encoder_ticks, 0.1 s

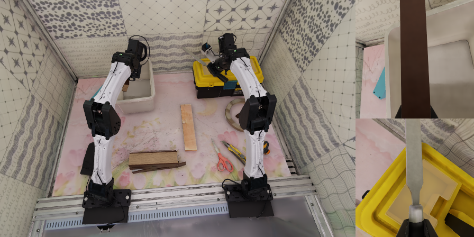R joints 10 129 132 -56 -7 -29, 563 -191 213, 56 22 -80, 59 -79 20, 18. L joints -17 134 138 -64 -31 -3, 555 233 213, 56 36 -75, 5 -91 -40, 22. Camera -158 9 920, 52 -2 -85, -4 -100 0
2163,3517,3552,1409,1970,1716,18,1855,3567,3617,1325,1693,2016,22

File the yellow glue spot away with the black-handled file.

2168,3525,3540,1425,1993,1728,0,1851,3604,3686,1274,1617,1975,0
